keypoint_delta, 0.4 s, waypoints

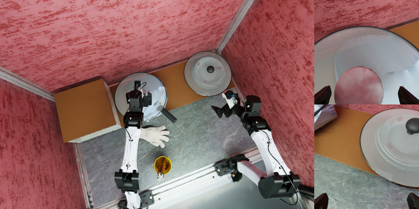R 345 868 248, -51 62 60, 76 0 65, 96. L -104 862 297, 1 66 75, 100 0 -2, 87. Camera 1064, -1 97 26, 100 1 0

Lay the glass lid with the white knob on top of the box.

R500500500496500497503500503 L492524505513488509490487511
